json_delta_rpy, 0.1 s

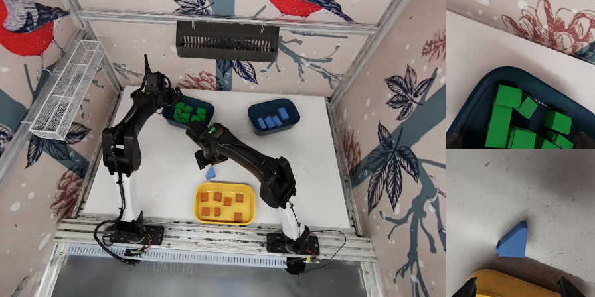R 281 34 118, 11 4 -99, 42 -91 1, 67. L 586 239 139, 67 -16 -73, 16 -92 35, 90. Camera -121 -16 978, 48 1 -88, 6 -100 2

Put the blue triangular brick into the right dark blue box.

{"right": {"position": {"x": -1.3, "y": 1.1, "z": -9.3}, "rotation": {"roll": -0.2, "pitch": 1.2, "yaw": 0.2}, "grip": 0.74}, "left": {"grip": 1.00}}
